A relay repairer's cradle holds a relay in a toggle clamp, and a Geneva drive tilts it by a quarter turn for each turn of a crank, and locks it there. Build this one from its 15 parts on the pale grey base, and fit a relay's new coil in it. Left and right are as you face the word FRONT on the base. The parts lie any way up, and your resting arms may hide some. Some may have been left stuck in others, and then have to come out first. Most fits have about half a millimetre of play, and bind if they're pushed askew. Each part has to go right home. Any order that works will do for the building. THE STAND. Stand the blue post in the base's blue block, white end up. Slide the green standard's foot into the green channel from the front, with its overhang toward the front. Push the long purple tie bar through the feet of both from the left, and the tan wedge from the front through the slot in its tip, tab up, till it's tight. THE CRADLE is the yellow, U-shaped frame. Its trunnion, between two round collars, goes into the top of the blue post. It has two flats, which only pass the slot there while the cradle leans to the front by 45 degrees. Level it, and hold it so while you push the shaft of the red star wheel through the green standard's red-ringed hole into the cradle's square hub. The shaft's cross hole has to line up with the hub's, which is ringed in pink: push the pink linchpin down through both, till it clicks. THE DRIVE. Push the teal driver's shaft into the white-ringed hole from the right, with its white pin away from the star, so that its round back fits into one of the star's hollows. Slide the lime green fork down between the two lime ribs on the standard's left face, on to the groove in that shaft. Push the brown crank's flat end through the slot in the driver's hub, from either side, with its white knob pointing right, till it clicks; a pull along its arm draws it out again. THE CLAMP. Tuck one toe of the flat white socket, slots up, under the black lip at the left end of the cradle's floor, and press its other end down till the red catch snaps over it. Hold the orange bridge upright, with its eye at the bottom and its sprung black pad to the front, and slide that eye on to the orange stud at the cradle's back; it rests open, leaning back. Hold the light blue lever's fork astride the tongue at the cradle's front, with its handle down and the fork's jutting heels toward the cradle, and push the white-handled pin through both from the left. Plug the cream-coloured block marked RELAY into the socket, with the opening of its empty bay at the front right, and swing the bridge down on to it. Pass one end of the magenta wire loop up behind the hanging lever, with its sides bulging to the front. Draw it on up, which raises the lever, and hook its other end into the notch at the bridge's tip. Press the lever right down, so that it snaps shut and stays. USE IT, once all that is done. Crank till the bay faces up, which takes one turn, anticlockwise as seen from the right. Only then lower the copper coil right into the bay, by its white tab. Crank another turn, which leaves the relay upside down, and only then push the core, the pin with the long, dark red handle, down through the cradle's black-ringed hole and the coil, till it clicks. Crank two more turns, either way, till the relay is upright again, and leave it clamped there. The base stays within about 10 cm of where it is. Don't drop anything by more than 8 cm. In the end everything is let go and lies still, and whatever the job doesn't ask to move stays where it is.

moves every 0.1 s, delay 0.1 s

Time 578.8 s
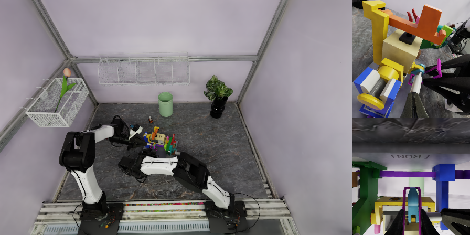C551 R467697354523546586403501525025 L457695361593535493505467406000

R498480498504501500490
R499479501503501500490
R500481502
R500483502501500500490
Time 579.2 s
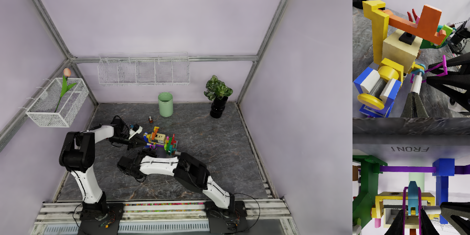C551 R467694354523546586403501525025 L457695361593535493505467406000

R500486501
R499489500
R498491500
R498493500
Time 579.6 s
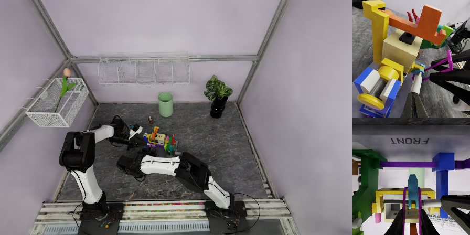C551 R467692354523546586403500525025 L457695361593535493505467406000

R498493500
R499494500
R500496500
R501498500
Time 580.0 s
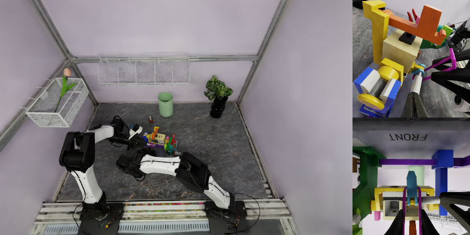C551 R467691354522546586403500525025 L457695361593535493505467406000

R500498500
R500498501
R500498501
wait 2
R499498497498500501490
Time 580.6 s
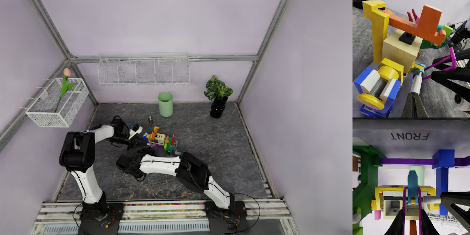C551 R467691354523545586403501525025 L457695361593535493505467406000

R497497493495499502490
R497496492493499502490
R497498490491499503490
R499500492489500503490
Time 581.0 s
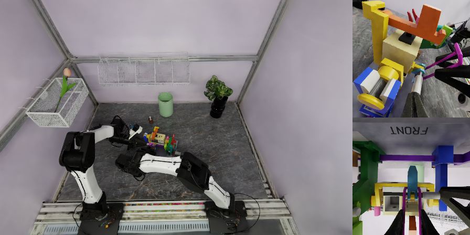C551 R467689354522547585403501525025 L457695361593535493505467406000

R501501494487500503490
R501500495487501504490
R501499495486500504490
R502499496486501504490
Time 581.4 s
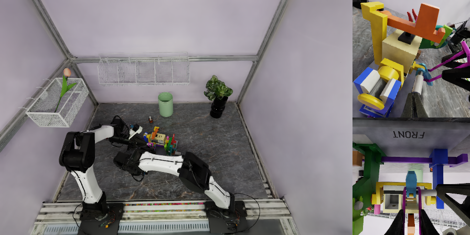C551 R466687352521555581403502524025 L457695361593535493505467406000

R502500497486501504490
R502500497486500503490
R502501497485500503490
R502501498485500503490
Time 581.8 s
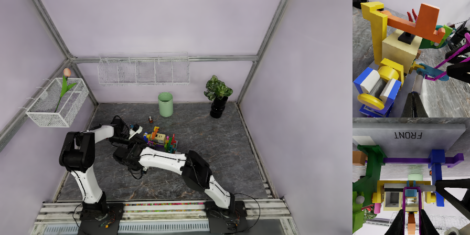C551 R466685352519563575403501525025 L457695361593535493505467406000

R502502498484500502490
R502503499485499502490
R502505499485499501490
R502511497487499500490
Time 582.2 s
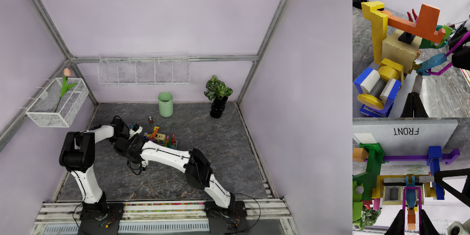C551 R466681354517571568403498525025 L457695361593535493505467406000

R500513495490499499490
R499518493492499498490
R498517493493499498490
R497517495494499498490
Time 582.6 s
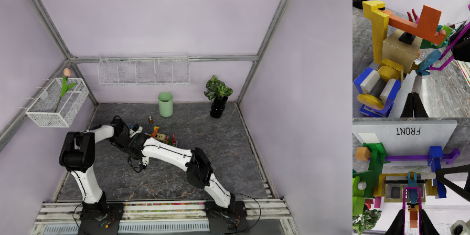C551 R467680355516574565403499525025 L457695361593535493505467406000

R497516495494499499490
R497516496495499499490
R498515497496499498490
R499512499
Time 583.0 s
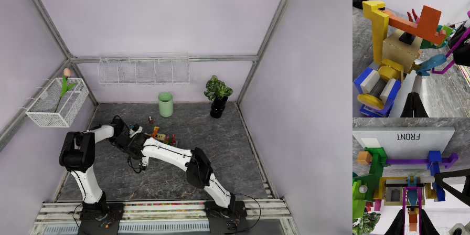C551 R467681354515577562403499525025 L457695361593535493505467406000

R500508500
R501503500
hold
hold
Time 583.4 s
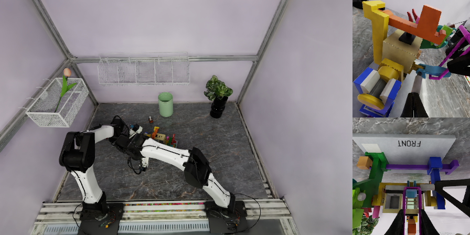C551 R466684353516578561403501524025 L457695361593535493505467406000

hold
hold
R501498501
R500498501
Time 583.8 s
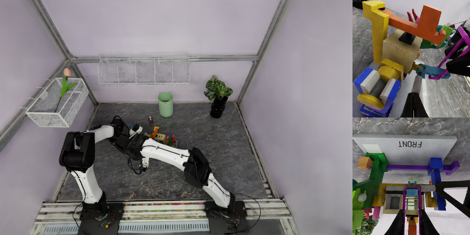C551 R466684353517578561403502524025 L457695361593535493505467406000

R500497501
R500497501
R500497501
R501499501496500501490
R501500501490500502490
R501499502487500503490
R500499502485500503490
R501504499484499502490
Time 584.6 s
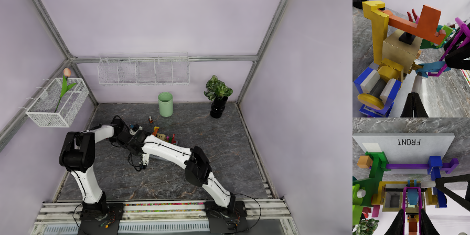C551 R467682355514582556403500525025 L457695361593535493505467406000

R500508496484498501490
R501508497485498501490
R499507498486499501490
R499507497489499501490
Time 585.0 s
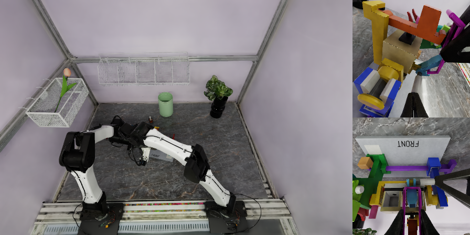C551 R467682357511588546403499525025 L457695361593535493505467406000

R500508495492499500490
R501508492494499498490
R500507493495499498490
R500507494496499499490
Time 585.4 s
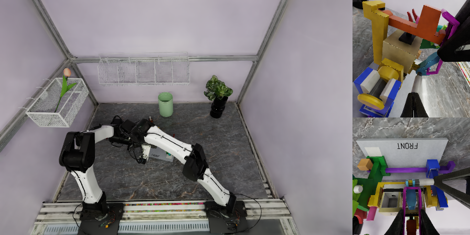C551 R467682358510590542403499525025 L457695361593535493505467406000

R498506495496499499490
R499506497
R499505498
R500502499
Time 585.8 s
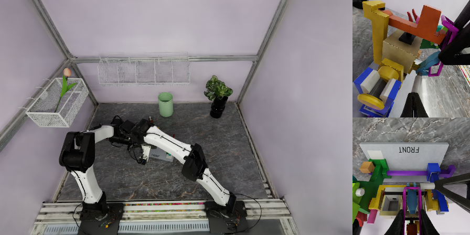C551 R467684356511592539403501525025 L457695361593535493505467406000

R500499500
R500498500
hold
hold
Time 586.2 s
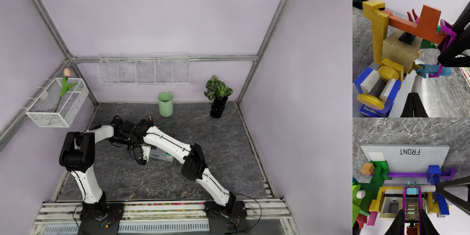C551 R467684356511592538403501524025 L457695361593535493505467406000

hold
R498501502500501501490
R496504503499502502490
R496504503499502502490
R498506501500502501490
R497506500
R498506499
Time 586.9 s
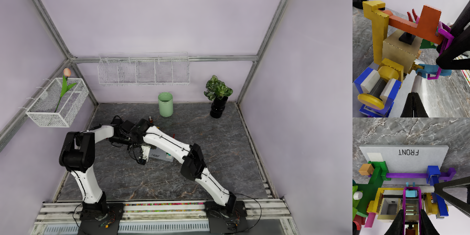C551 R467685356511592537403502525025 L457695361593535493505467406000

R499504500502501501490
hold
R499498501502501502490
R499497502502501502490
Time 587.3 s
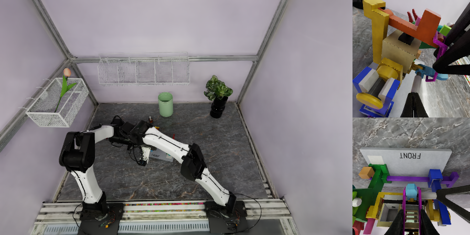C551 R467687356512592537403503524025 L457695361593535493505467406000

R499497501502501502490
R499497501502501502490
R499497501
R500498502
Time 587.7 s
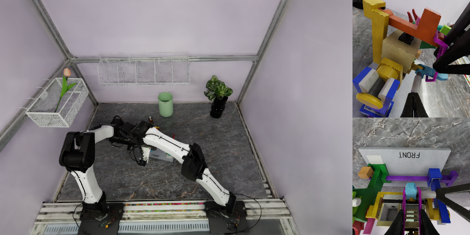C551 R467687356511592537403502525025 L457695361593535493505467406000

R500498501
R500498501
hold
hold
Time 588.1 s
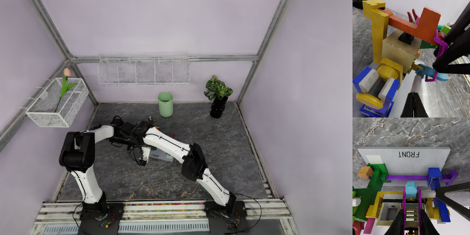C551 R467687356511592538403501525025 L457695361593535493505467406000

hold
R500499500500500500514
R500499500500500500512
R500499500500500500511
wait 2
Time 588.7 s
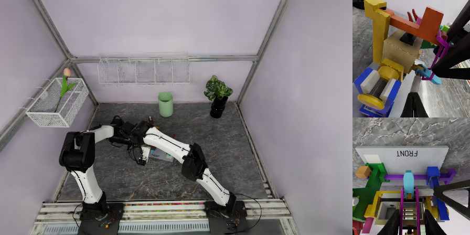C551 R466686357510592539403500525036 L457695361593535493505467406000

hold
R501496492
R501493485499501498500
R500490482
R497488480501500499500
R496497486507500498500
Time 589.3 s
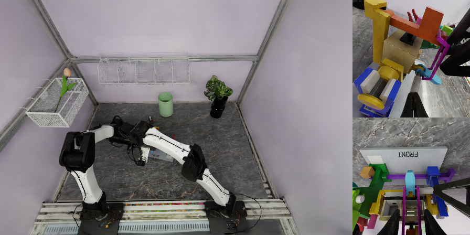C551 R466684354510592539404500527036 L457695361593535493505467406000

R498506494513501497500
R500506499517501497500
R496499503521501499500
R494494505523501501500
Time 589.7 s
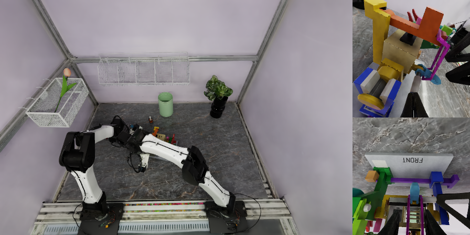C551 R467688350516587546404504526036 L457695361593535493505467406000

R494493505523501501500
R496495504521501500500
R496496504519501500500
R497495503515501500500
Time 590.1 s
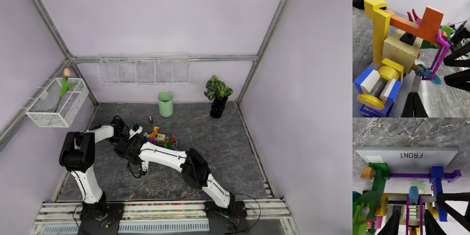C551 R466690350519577561404502527036 L457695361593535493505467406000

R497493502510500501500
R497491502507500502500
R499491502505500502500
R499492500504500501500
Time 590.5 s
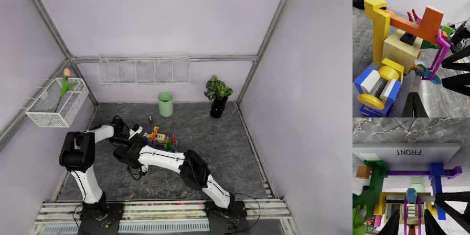C551 R466690351520571567404501527036 L457695361593535493505467406000

R500492499503499501500
R500493499
R499494499
R499496499
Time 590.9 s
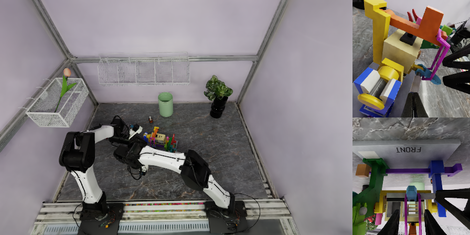C551 R466689351519570569404499527036 L457695361593535493505467406000

hold
hold
hold
hold
R500500500499500499470
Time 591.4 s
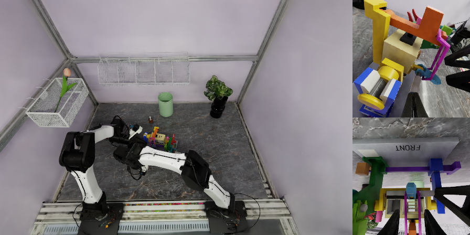C551 R466688351519569569404499527036 L457695361593535493505467406000

R500500500500500500470
R499500500500500500486
R499500501
hold
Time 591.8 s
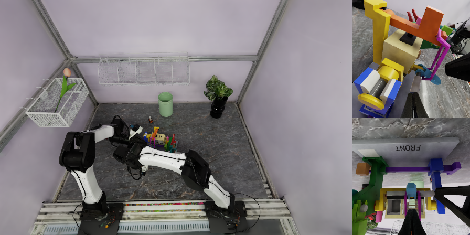C551 R466688351519569569404499527003 L457695361593535493505467406000

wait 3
R498503500
R497507500502500501500
R497510499
R498514497502499499500
R499516496
R500517496
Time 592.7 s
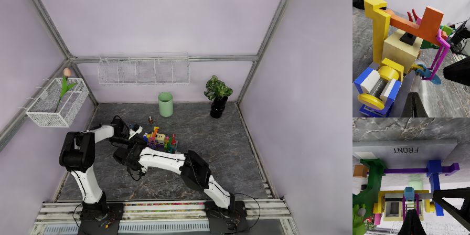C551 R465690350518569571404498526003 L457695361593535493505467406000

R500517497
R501518498
R502519501
R503520504500501498500
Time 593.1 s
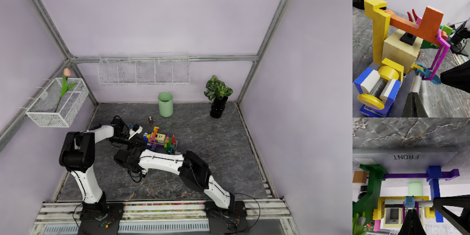C551 R465693350517568571403498526003 L457695361593535493505467406000

R504520505
R504520506
R504524502499500497500
R502525499499500497500
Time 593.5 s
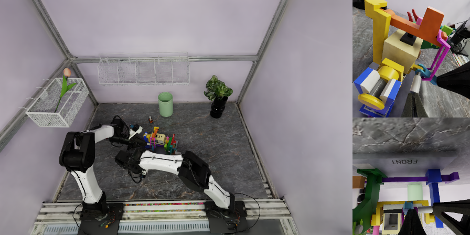C551 R464695350516568572403497525003 L457695361593535493505467406000

R503525501499500497500
R505526504499501496500
R506527507498501496500
R507527509498501496500
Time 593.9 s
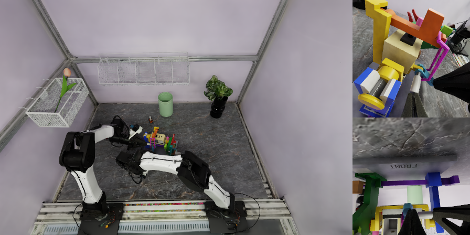C551 R464698350516567572403496525003 L457695361593535493505467406000

R507528511498500495500
R509528513498501495500
R508526510497501495500
R508524509497501496500
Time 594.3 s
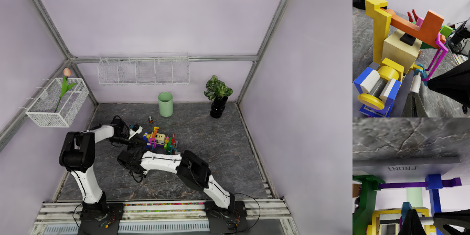C551 R464699352515567573403496525003 L457695361593535493505467406000

R508524509497501496500
R508524509497501496500
R508522510497501496500
R508521510497500495500
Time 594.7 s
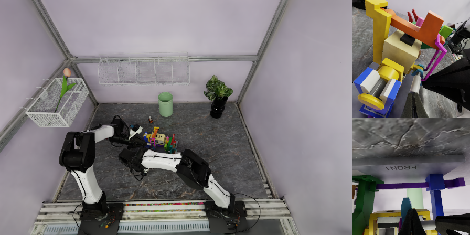C551 R465700354516567573403495525003 L457695361593535493505467406000

R508521508497500495500
R508522505497500495500
R507522503497501496500
R507522502496501496500
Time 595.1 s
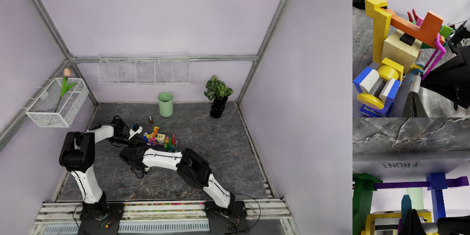C551 R465700356516567573403496525003 L457695361593535493505467406000

R506521502497501496500
R506521502497501496500
R506519502497501496500
R506513501497501497500
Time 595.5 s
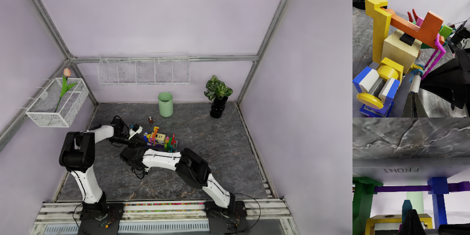C551 R466703356517567572403498525003 L457695361593535493505467406000

R504506502
R502500501
R502498501
R501498501
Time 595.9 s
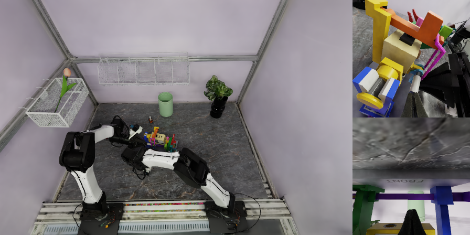C551 R466706357518568571403500525003 L457695361593535493505467406000

R501498501
R501498501
R501498501
R501498501
R501498501
R501498501
R500498501
R499496494500500500529
R498494487500500499529
R496488478498502502515
R492482471496502505500
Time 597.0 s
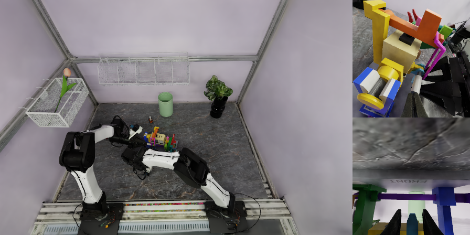C551 R468706356520569570404502526032 L457695361593535493505467406000

R489471466493505512500 L494499500
R489464460489508517500 L489498501
R491467467490507517500 L489498501500500501500
R496461470489509520500 L485505499506500503500
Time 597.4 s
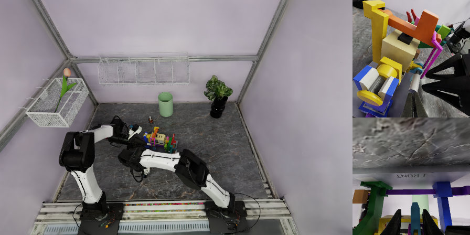C551 R467701351520573565405498532032 L456694361593535493505467406000

R500460471488510522500 L483513493512501504500
R503459472486512524500 L491518488519503508500
R505458474485513526500 L500518487524505511500
R508461476485513527500 L510513489529508513500
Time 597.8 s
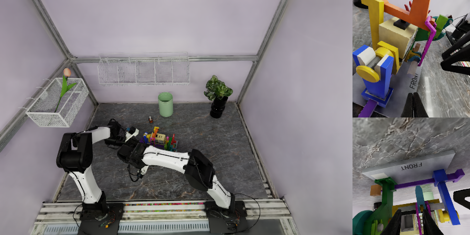C551 R469692345514581556411486542032 L453697358593537495506473404000

R511465478484513526500 L516511492531509514500
R513471478484513526500 L517513494530508514500
R513475478483512525500 L515514496529506515500
R512478480483511526500 L514513499529505514500
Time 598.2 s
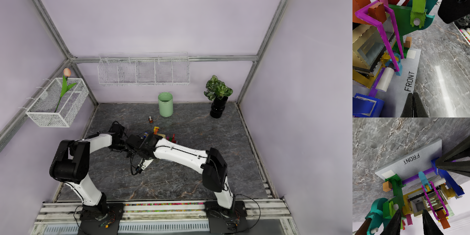C551 R475682343502589545423473557032 L458700351588548497497498400000

R510476483484511528500 L514511501529504514500
R509476484485511529500 L515509504530504513500
R508476485485510530500 L515508505530503512500
R508478486485510530500 L515507506531503512500
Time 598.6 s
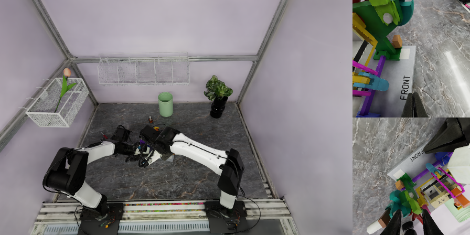C551 R484677341490593534438467571032 L464703345581558502487521403000

R508479487485510530500 L514506507532502511500
R507480487486509531500 L515504509533501510500
R505481487486509531500 L515502511533501509500
R504482487487508531500 L516500513534500508500
